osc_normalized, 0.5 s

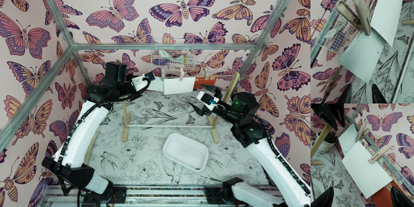R 312 -118 418, 71 71 -5, 56 -51 65, 81. L 377 114 414, 70 -52 -49, -70 -40 -59, 28. Camera -117 57 865, 65 0 -76, 1 -100 0

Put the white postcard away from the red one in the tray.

[-0.001, 0.106, 0.080, -0.243, -0.174, 0.144, -0.74, 0.086, -0.122, -0.049, -0.024, -0.003, -0.124, 0.41]
